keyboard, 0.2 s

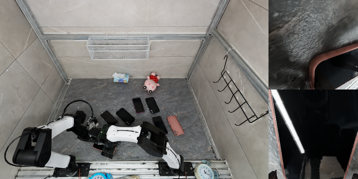R -134 863 230, 2 100 -1, 31 1 95, 86. L -270 867 277, 45 87 -20, 83 -49 -27, 13. Camera 888, 0 77 64, 100 0 0

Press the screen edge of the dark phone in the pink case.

R> f3 L> f2 w1 k1 q1 l2 x1
